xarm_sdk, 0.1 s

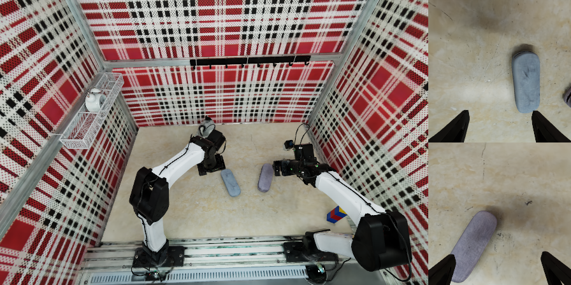R 336 -260 143, 63 8 -77, 13 -99 0, 94. L 325 75 137, 18 -14 -97, 17 -97 17, 72. Camera -135 68 881, 65 0 -76, -3 -100 -2
right.set_servo_cartesian([336.2, -260.4, 142.8, -179.8, -39.7, 7.2])
right.set_gripper_position(845)
left.set_servo_cartesian([325.0, 74.9, 137.3, 170.1, -8.9, 11.3])
left.set_gripper_position(646)

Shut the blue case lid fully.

right.set_servo_cartesian([335.9, -260.4, 142.6, -179.8, -39.8, 7.2])
right.set_gripper_position(848)
left.set_servo_cartesian([339.0, 109.5, 158.3, 166.7, -19.8, 6.2])
left.set_gripper_position(743)
